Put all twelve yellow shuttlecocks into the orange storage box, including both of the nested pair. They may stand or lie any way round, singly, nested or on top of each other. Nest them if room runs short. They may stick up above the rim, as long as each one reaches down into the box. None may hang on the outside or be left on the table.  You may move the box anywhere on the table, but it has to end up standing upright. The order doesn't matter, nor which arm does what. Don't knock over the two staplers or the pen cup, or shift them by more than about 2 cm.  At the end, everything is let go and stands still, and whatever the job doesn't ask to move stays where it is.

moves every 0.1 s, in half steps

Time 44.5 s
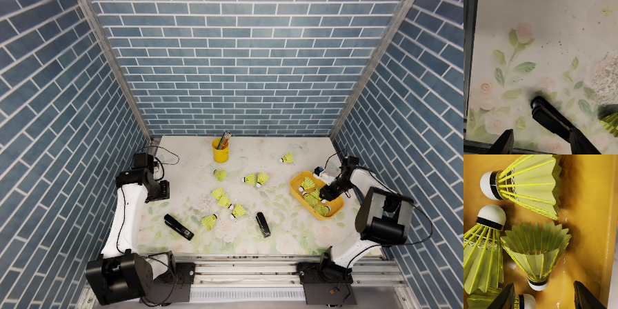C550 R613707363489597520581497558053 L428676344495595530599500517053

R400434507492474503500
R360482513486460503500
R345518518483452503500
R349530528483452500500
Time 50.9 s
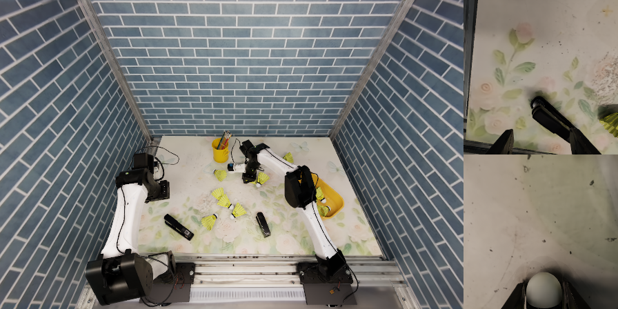C550 R519718391479598502511500599033 L428676344495595530599500517053

R542388491500520497466
R577380477498540493469
R615404463498574487470
R634432464502598483470
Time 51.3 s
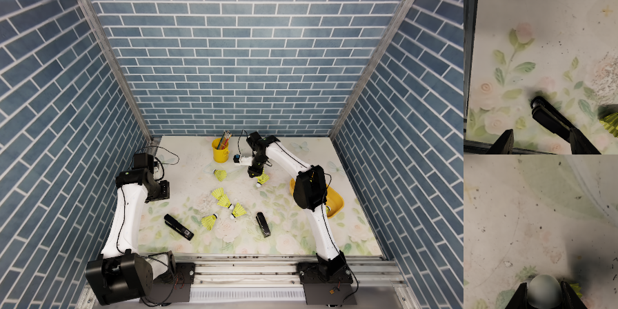C550 R530702388482598506530500595031 L428676344495595530599500517053

R629462469507612481470
R616478483514618483490
R607484492519622485490
R607480495525626488490
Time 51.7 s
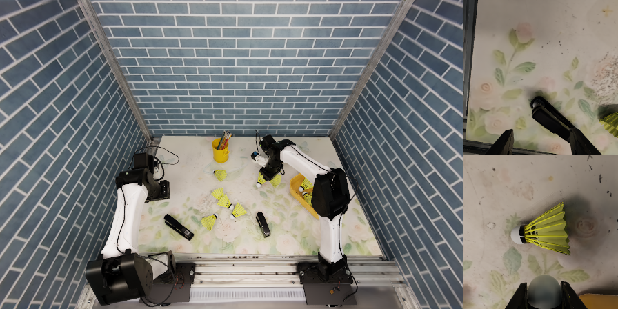C550 R547699381497599513575494566031 L428676344495595530599500517053

R609474496531628491490
R609470496535628492490
R609472493541626495490
R610472492544626495490
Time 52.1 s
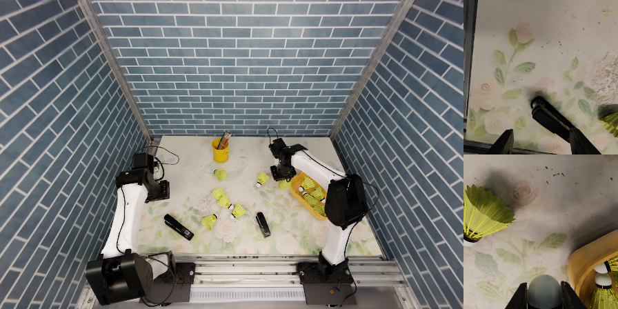C550 R562696377512597522598485511031 L428676344495595530599500517053

R614474490547624495490
R617470493551624496490
R626470487552622497490
R633468483554622496490
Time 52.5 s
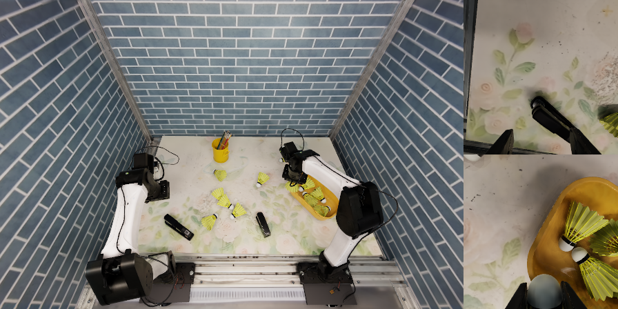C550 R578694374528592528587488453031 L428676344495595530599500517053

R627468483547600495490
R616470483537578493490
R578510488525550494490
R544548495517528491490
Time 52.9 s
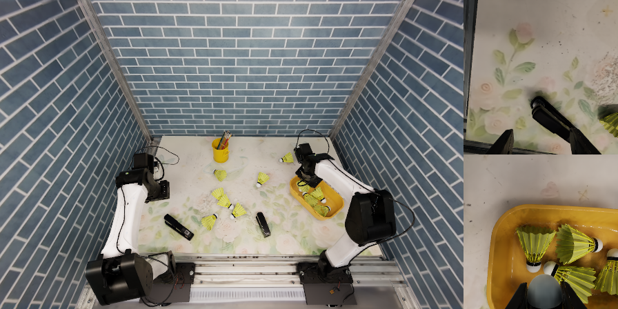C550 R592691372538588529565497424030 L428676344495595530599500517053

R523582499511514491490
R513592507508508491490
R510588512510506493490
R510578515510506493490
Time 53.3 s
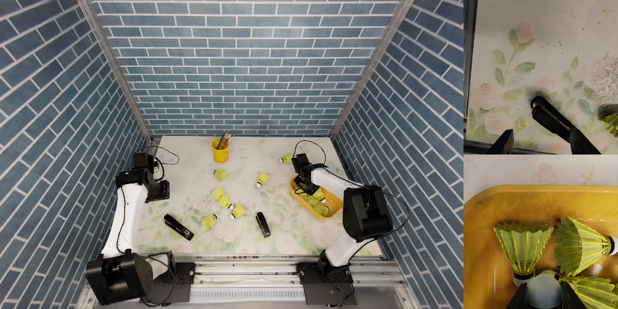C550 R594707370539588528561497421030 L428676344495595530599500517053

R510546512510506493490
R510522512510504493490
R512506508508504491490
R513506501504504490490
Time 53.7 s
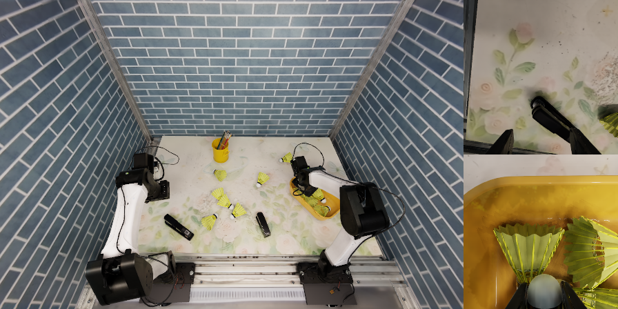C550 R593711372539587531561501421030 L428676344495595530599500517053

R514506497501504490490
R514508494501504490490
R513508493500504492490
R508506494498502493490
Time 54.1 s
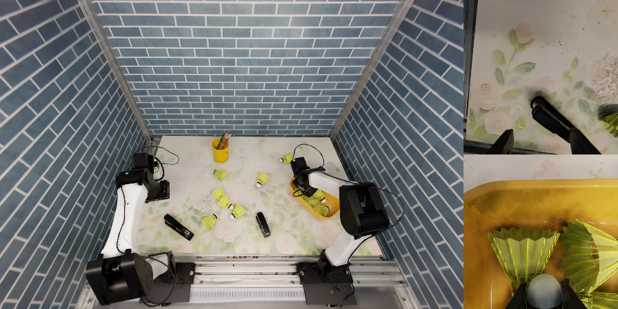C550 R595711372542585531560499420030 L428676344495595530599500517053

R504502498
hold
hold
hold
